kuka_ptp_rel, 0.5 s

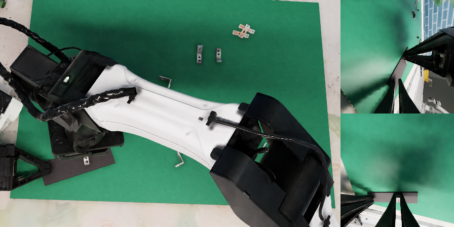R joints 57 127 99 -59 -4 46, 229 64 24, -4 8 -100, 17 -98 -9, 8. L joints -9 88 19 3 55 -15, 196 132 19, 8 -85 -52, -18 -52 83, 6. Camera 1 -3 854, 32 -8 -94, -4 -100 7

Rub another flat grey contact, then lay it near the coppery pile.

R: PTP_REL {A1 2.42, A2 4.00, A3 6.81, A4 -1.76, A5 -0.88, A6 2.06}
R: GRIP(0.0)
L: PTP_REL {A1 -0.09, A2 -0.05, A3 -0.12, A4 0.18, A5 0.00, A6 -0.21}
L: GRIP(7.2)
